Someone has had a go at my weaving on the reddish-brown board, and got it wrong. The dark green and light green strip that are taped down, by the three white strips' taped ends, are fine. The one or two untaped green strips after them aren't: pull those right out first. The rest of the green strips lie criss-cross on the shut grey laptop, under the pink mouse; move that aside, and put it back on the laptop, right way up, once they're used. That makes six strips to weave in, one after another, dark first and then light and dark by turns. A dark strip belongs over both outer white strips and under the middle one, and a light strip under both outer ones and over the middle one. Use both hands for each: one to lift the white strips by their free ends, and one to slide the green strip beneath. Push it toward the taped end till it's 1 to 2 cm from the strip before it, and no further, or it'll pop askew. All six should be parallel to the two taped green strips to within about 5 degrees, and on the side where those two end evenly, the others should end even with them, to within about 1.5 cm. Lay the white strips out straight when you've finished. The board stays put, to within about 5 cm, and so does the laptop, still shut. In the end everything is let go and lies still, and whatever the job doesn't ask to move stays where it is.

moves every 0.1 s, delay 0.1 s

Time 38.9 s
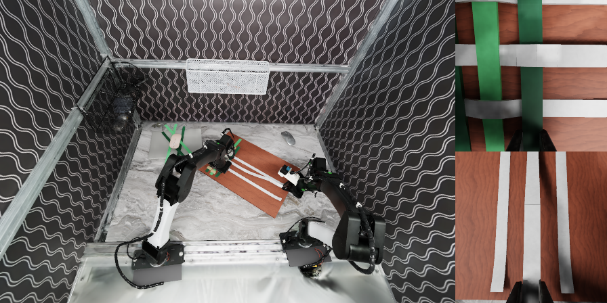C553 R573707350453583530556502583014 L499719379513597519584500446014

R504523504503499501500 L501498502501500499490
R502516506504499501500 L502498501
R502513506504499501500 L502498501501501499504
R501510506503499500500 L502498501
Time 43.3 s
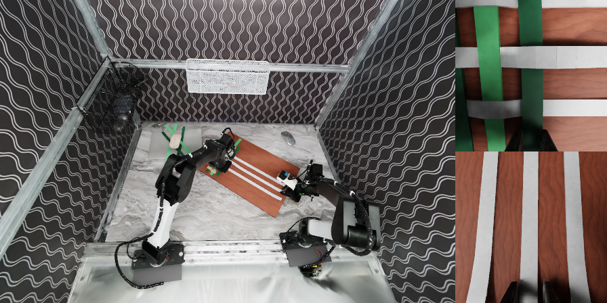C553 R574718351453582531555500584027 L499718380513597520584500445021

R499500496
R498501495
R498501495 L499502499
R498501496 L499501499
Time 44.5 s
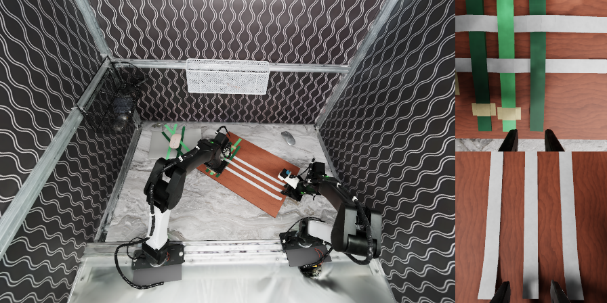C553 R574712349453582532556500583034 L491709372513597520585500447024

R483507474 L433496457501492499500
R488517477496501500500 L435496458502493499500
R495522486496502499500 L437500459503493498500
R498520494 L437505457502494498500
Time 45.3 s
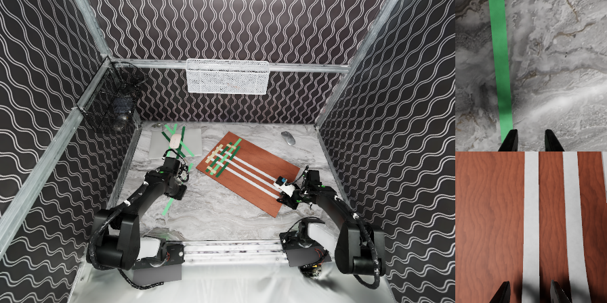C553 R568716341452582529556503583034 L447711339507597523594501466024

R500505501 L475511479
R500504500 L483509484499502498500
R500505499 L494505492499503498500
R500505498 L500503497499503498500
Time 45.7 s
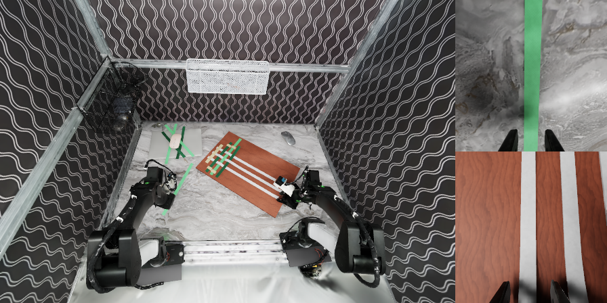C553 R568717342452582530556502583034 L437714331506597524595502469024

R500504499 L503502498499502498500
R500502500 L503502498
L503502498
L503502498
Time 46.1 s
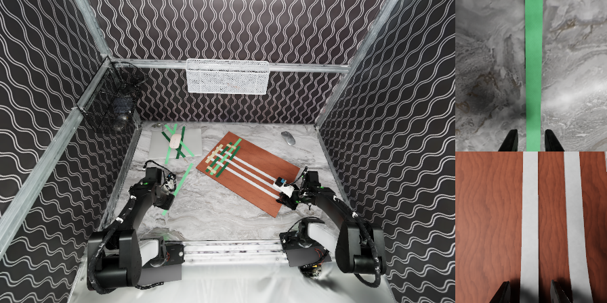C553 R568718341453583530556502583034 L437714331506597524595502467024

L502502498
L501502499
hold
hold
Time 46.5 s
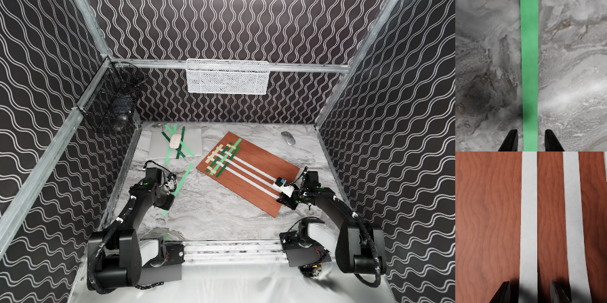C553 R569718342453583530556501583034 L438714331508597524594500467024

hold
hold
hold
hold
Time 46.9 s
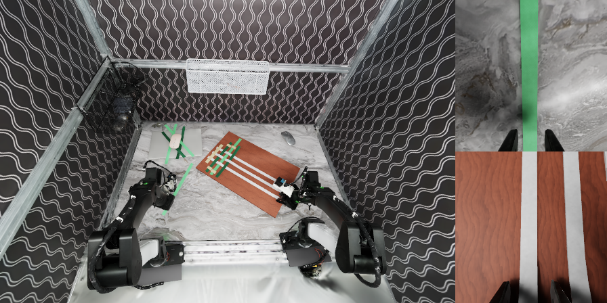C553 R568718342453583530556501583034 L438714331508597523594500467024

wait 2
L500506500
L499513500
L499516500
L499514502
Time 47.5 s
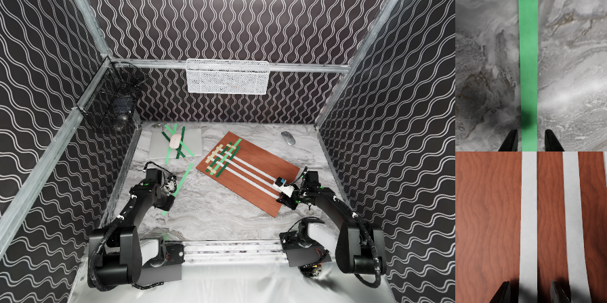C553 R568718342453583531556501583034 L438717330508597522594499467024

L499510505
L499507506
L500507505
L500507504
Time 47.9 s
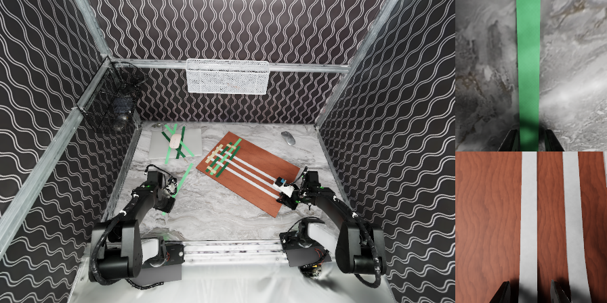C553 R568718342453583531556501583034 L437721330508597522594499467024

L500504503
L500504503
L500504503
L500504503
L500504503
L500504503
L500504503
L500504503
L500503503502500500485
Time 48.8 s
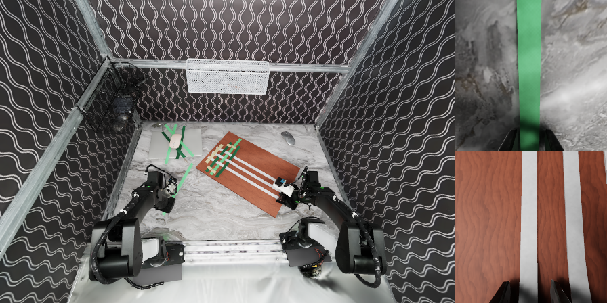C553 R568718342453583530556501583034 L437721330508597522594499467024

L500501503502500500485
L503501502501501499492
L503501501501501499495
L503501501501501499495
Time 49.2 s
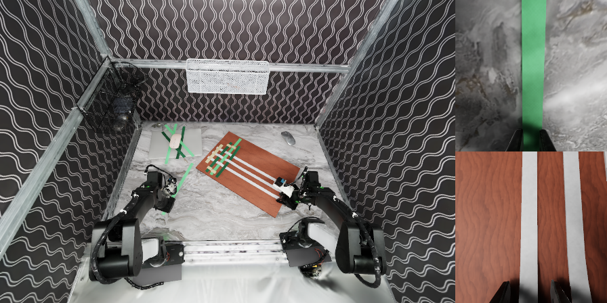C553 R568718342453583530556501583034 L437721331507597523595500468014

L502501501501501499495
L503501501501501499504
L503501501
L503502501
L503502501
R500500500500500500476 L503494501504500497500
R500500500500500500476 L504486501508500496500
R500500500500500500487 L505471502514500493500
L506458503519501492500
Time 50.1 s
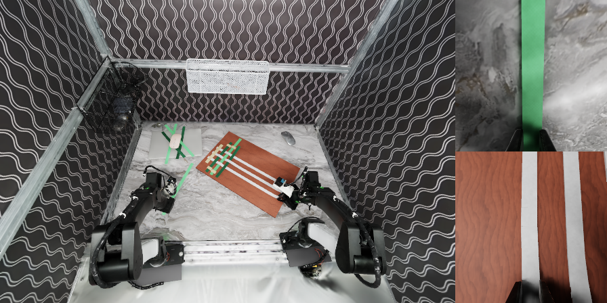C553 R568718342453583530556501583014 L437720331509596527595500468014

L508452502522501491500
L512453497522502490500
R500500500500500500505 L523465493515503491500
L531474492509504492500
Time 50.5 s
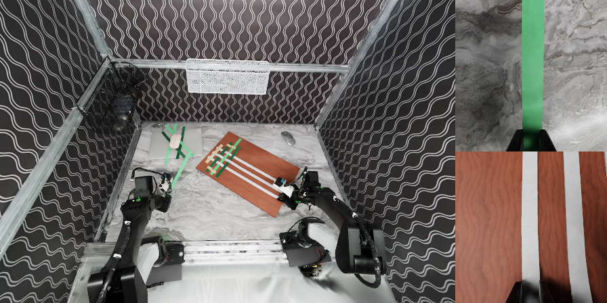C553 R568718341453583530556501583014 L438705333515584552595503469014

L546487490503505494500
L555495489499503496500
L560498490499500498500
L558497495500496499500
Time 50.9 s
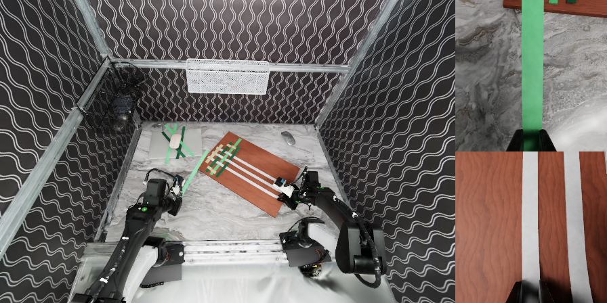C553 R568718341453583530556501583014 L456701329528580553589500454014

L557495501502492499500
L559491506504490499500
L561484507508490497500
L564479505510491494500
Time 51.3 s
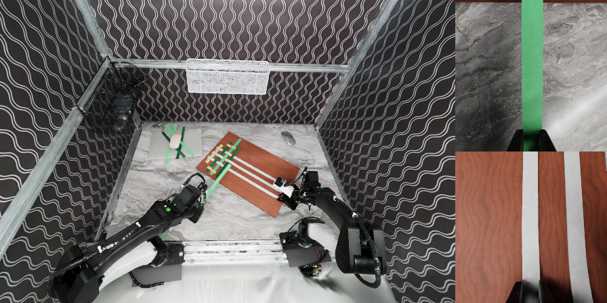C553 R568718341453583530555502583014 L477706323528586543584500445014

L557482493509492493500
L550485482507493493500
L539490470505494495500
L530494462504494496500
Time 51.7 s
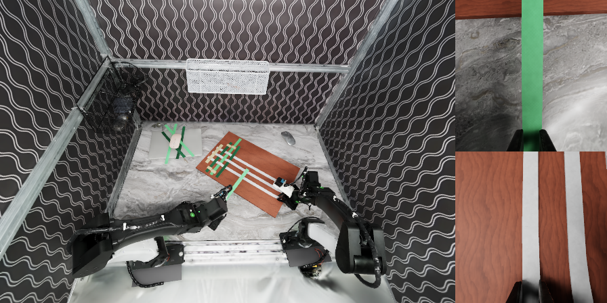C553 R568718341453583530555502583014 L495706316530585544582501442014

R499489500 L522494464503493496500
R497479500 L515495468503493497500
R495464502 L510494479503492497500
R493455503 L507493487503492498500
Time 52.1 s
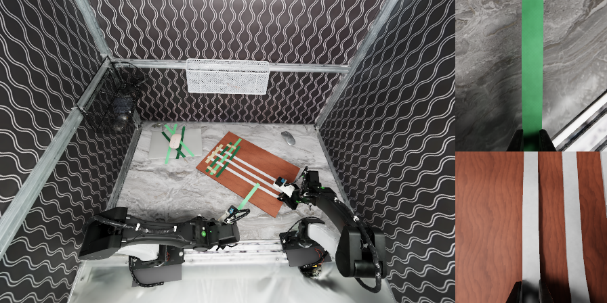C553 R568715342453582531555500583014 L504709301532585541579500439014

R494460502 L504490498504492498500
R497469500497502500500 L503489504504493498500
R500484498496502500500 L501488507505494498500
R501492498497502499500 L501489507505496498500
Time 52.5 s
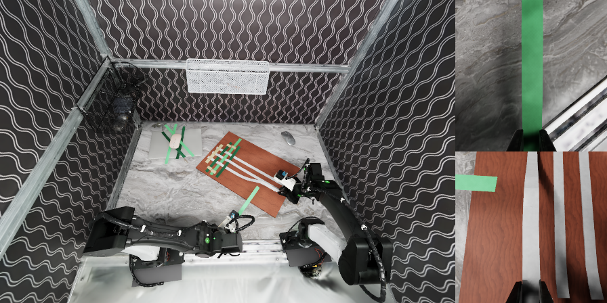C553 R566703343452582532555500584014 L505709297531586542581499442014

R501496499 L501489507505496498500
R500496499 L501489506505497498500
R500495500 L502490505504497499500
R500495501 L502492503503498499500
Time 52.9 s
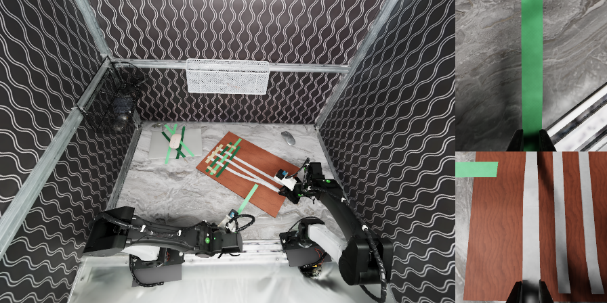C553 R566703343453583531556501583014 L505708299530584544583500444014

R499495501 L501495502
R499497501
hold
hold
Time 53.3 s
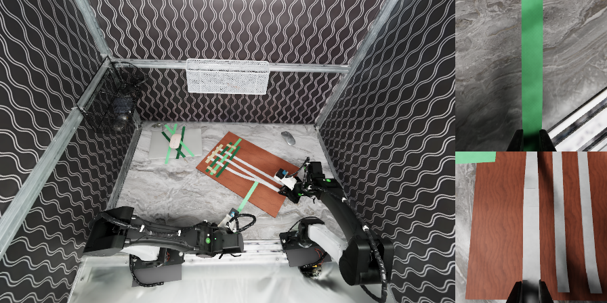C553 R566702343453583531556501583014 L505707299530583547584501445014

hold
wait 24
L500507501496500503500
L501514502492500505500
L502521503488501508500
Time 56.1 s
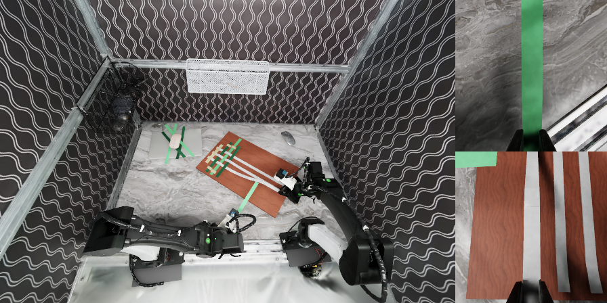C553 R566702343453583530556501583014 L505707299529584545584500445014

L504524505487501510500
L514517512491502506500
L521510519495502502500
L527506528
